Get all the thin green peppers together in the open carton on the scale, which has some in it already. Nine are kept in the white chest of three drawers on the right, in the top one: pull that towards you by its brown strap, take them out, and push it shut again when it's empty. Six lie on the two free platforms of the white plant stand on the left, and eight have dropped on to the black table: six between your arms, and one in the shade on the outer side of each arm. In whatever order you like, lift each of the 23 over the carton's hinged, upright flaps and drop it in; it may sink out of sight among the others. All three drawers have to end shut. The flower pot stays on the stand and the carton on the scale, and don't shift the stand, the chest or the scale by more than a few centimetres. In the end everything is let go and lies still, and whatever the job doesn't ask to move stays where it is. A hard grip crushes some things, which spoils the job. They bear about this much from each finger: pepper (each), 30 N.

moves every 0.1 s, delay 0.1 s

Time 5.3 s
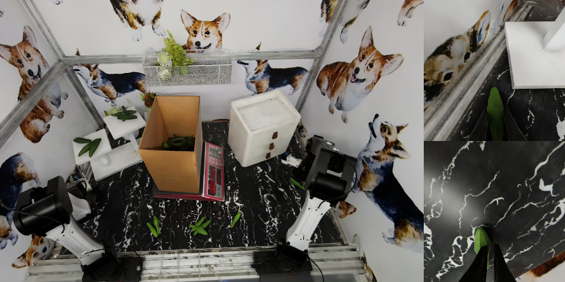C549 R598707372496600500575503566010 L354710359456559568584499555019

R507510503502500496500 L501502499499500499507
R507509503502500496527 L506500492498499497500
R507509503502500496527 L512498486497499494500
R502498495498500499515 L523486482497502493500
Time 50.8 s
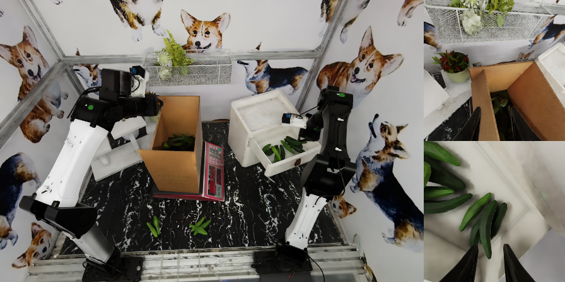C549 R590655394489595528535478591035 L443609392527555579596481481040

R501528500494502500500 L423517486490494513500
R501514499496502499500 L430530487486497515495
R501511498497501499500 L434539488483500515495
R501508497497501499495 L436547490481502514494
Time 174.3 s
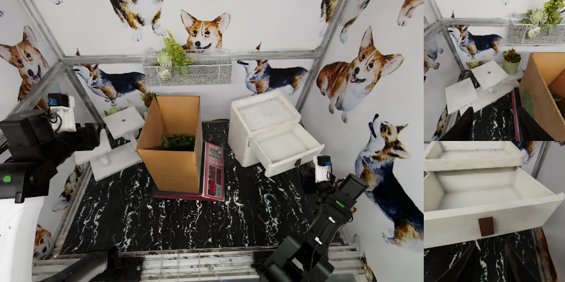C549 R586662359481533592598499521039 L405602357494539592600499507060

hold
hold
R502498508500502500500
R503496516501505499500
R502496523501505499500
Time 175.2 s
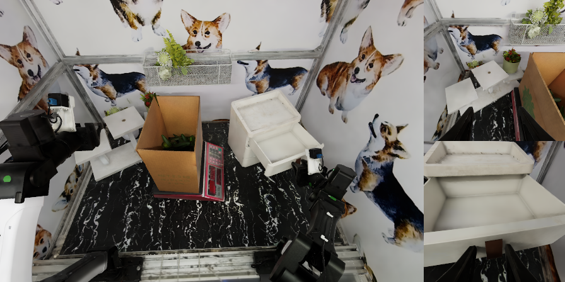C549 R582661367479532592597497523039 L405602357494539592600499507060

R501499530500507501500
R502496530501507501500
R502492532502506500500
R503489533503506500500
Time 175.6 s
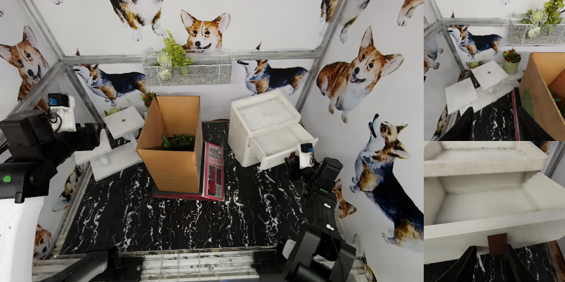C549 R577665374478534591597499524039 L405602357494539592600499507060

R502487534503506499500
R502487534504506499500
R501487534504506499500
R501488534504506500500
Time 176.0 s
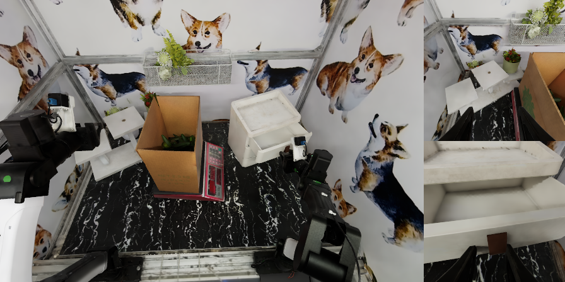C549 R574665383478535591597500524039 L405602357494539592600499507060

R501488535503506500500
R501488535503506500500
R500488535503506500500
R500489534503505500500
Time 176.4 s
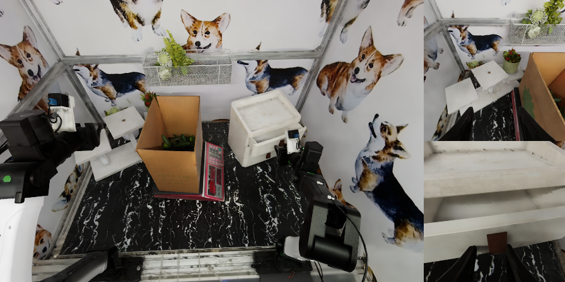C549 R570665391477535591597500524039 L405602357494539592600499507060

R500490535503505500500
R499491532503504500500
R498491530503504500500
R502491521503504500500
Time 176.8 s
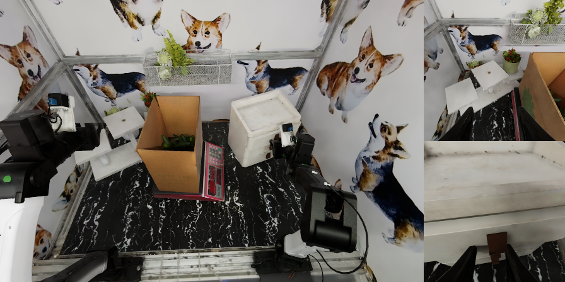C549 R567666399477535591597500525039 L405602357494539592600499507060

R505490515503504500500
R507490510503504500500
R507490510503504500500
R508491500502503500500
R509492491501501501500
R513491476
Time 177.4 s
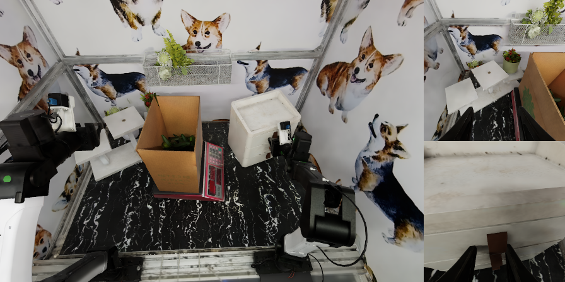C549 R566666402477535591597500525039 L405602357494539592600499507060

R517491462
R519493461500502500500
R516496469500503499500
R509501482
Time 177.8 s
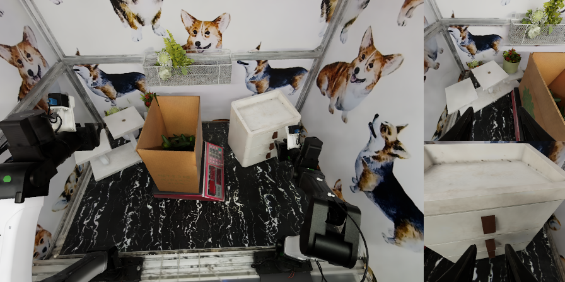C549 R571661393479532592597499523039 L405602357494539592600499507060

R504507490
R503507494
R503506495
R503506495
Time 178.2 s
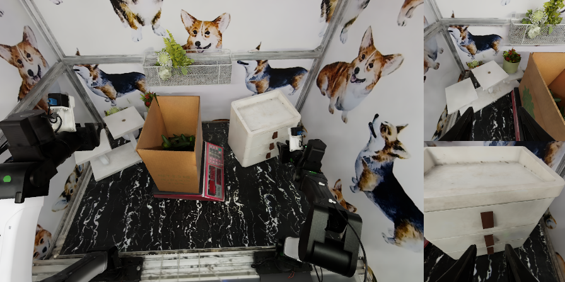C549 R572660390479531593598499522039 L405602357494539592600499507060

R504506495
R503505496
R502502497
hold
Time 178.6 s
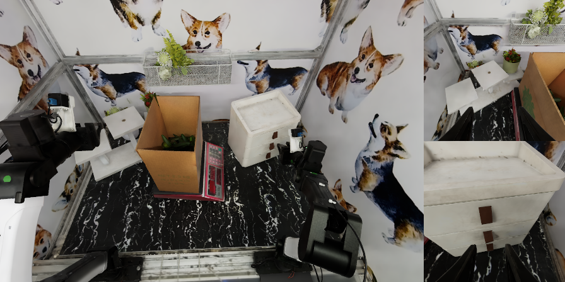C549 R573662389480533592598499522039 L405602357494539592600499507060

hold
hold
hold
hold
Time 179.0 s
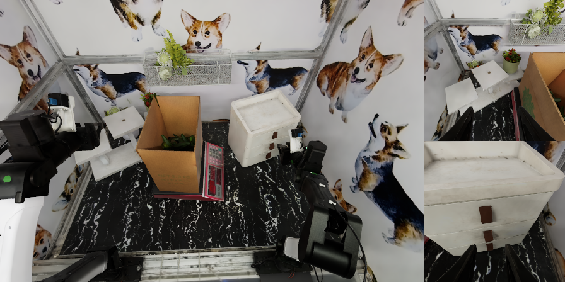C549 R573662389480533592598499521039 L405602357494539592600499507060

hold
hold
hold
hold
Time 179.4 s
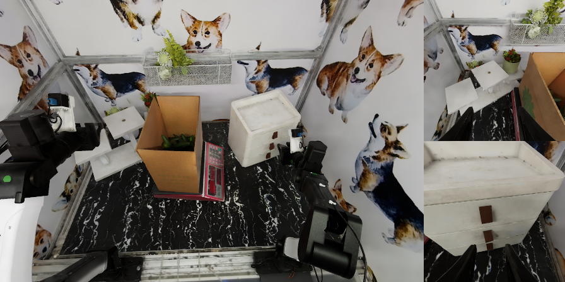C549 R573662389480533592598499521039 L405602357494539592600499507060

hold
hold
hold
hold
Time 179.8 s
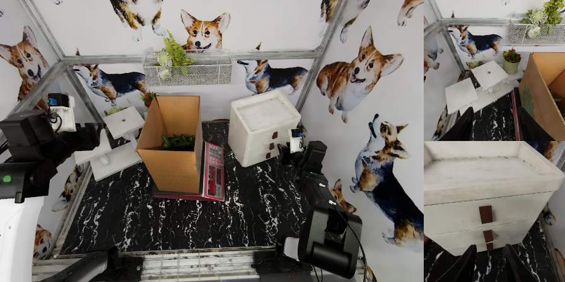C549 R573662389480533592598499521039 L405602357494539592600499507060

hold
hold
hold
hold
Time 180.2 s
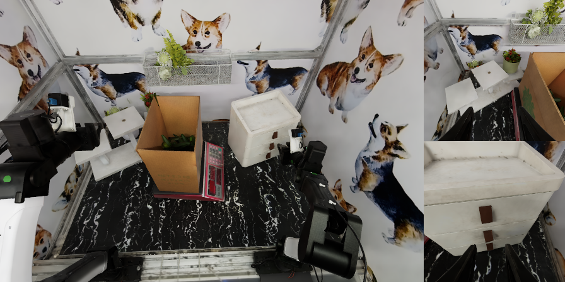C549 R573662389480533592598499521039 L405602357494539592600499507060

done
